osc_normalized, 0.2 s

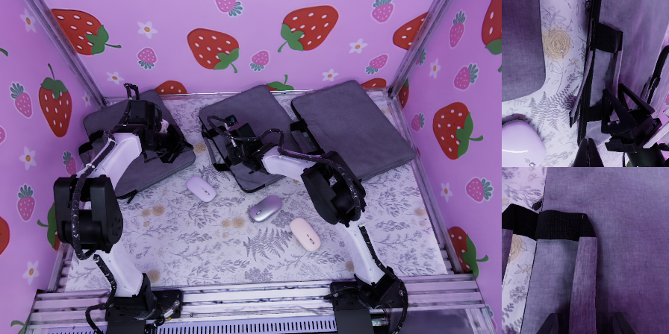R 485 46 46, 65 33 -69, 45 -89 1, 44. L 438 187 126, 34 -56 -75, 42 -63 66, 0. Camera -89 5 910, 49 -1 -87, -4 -100 -2

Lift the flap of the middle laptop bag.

[0.016, 0.018, 0.006, 0.002, -0.005, 0.002, 0.03, 0.000, 0.000, 0.000, 0.000, 0.000, 0.000, 1.00]
